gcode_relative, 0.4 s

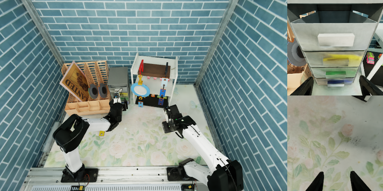R 243 -221 136, 40 10 -91, 25 -97 0, 45. L 452 104 147, 98 6 -21, 6 -100 1, 76. Camera -128 -60 894, 64 -1 -77, -1 -100 1

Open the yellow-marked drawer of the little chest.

T1 G91 G1 X0.0 Y0.0 Z0.0 A0.0 B0.0 C0.0 S44.0
T2 G91 G1 X12.3 Y0.5 Z0.0 A0.2 B0.1 C-0.1 S76.1
